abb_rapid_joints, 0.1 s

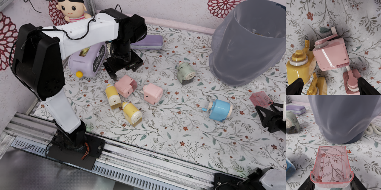R joints -36 83 22 14 -61 -42, 299 -342 84, 78 51 -36, 54 -84 -2, 54. L joints -22 96 78 -72 -4 -70, 280 204 124, 4 6 -100, 74 -67 -1, 81. Camera -134 -5 695, 50 16 -85, 28 -96 -2
T_ROB_R: MoveAbsJ [-36.1,83.0,21.7,13.6,-61.1,-41.6], vmax, fine, tool0;
T_ROB_R: g_MoveTo 53.7;
T_ROB_L: MoveAbsJ [-22.0,96.1,77.6,-71.9,-3.7,-70.4], vmax, fine, tool0;
T_ROB_L: g_MoveTo 81.3;

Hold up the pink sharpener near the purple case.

T_ROB_R: g_MoveTo 33.1;
T_ROB_L: MoveAbsJ [-22.3,93.5,74.4,-66.8,-4.9,-44.2], vmax, fine, tool0;
T_ROB_L: g_MoveTo 88.6;
